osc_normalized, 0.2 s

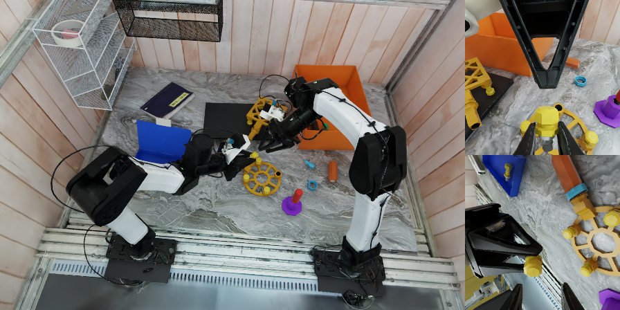R 289 -41 166, -31 64 -71, 28 -65 -71, 36. L 269 3 136, 40 -88 -27, -91 -41 0, 18. Camera -186 33 894, 52 3 -85, 7 -100 1

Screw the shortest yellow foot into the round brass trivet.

[0.000, 0.003, -0.002, 0.000, -0.002, 0.003, 0.20, 0.000, -0.003, 0.001, -0.001, -0.006, -0.005, 0.71]
